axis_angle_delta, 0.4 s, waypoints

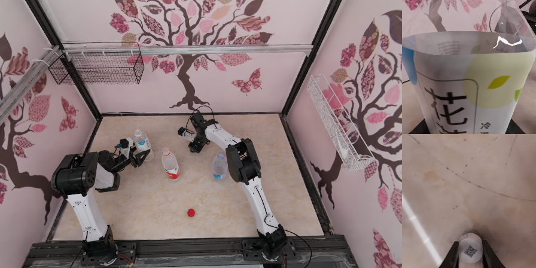R 472 -14 24, 17 34 -92, 88 -47 -1, 29. L 417 221 114, 69 -73 -3, -73 -69 0, 59. Camera -141 -46 881, 64 -1 -77, -2 -100 -1

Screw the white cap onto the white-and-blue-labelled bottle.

right position: -3.0 -6.4 9.4; rotation: -0.09 -0.29 0.95 29.4; gripper: 1.8
left position: 5.4 -7.7 2.8; rotation: 0.56 -0.61 -0.56 19.0; gripper: 4.8
